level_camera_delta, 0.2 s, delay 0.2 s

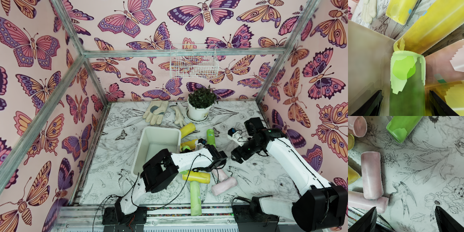R 321 742 363, -15 97 19, 80 1 60, 79. L 58 808 374, -46 71 53, 77 62 -16, 66. Camera 883, -1 77 63, 100 1 0

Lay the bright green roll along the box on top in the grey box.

R500500500500500500499 L499508499497498496499
